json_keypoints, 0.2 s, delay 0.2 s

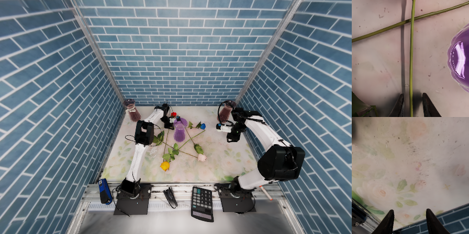R 290 -322 151, 0 0 -100, 87 -50 0, 43. L 472 79 16, -8 -48 -87, -100 -1 10, 25. Camera -57 61 803, 64 -1 -77, -1 -100 1
{"right": {"points": [289.5, -322.9, 271.1, 262.2, -306.7, 151.1, 316.9, -338.0, 151.0]}, "left": {"points": [481.8, 136.9, 120.3, 449.9, 78.6, 17.9, 494.7, 79.2, 13.5]}}

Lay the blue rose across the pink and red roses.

{"right": {"points": [289.7, -322.9, 271.1, 261.9, -306.2, 151.2, 317.5, -338.0, 151.0]}, "left": {"points": [482.9, 140.4, 137.0, 452.6, 82.2, 33.9, 498.1, 82.9, 30.3]}}
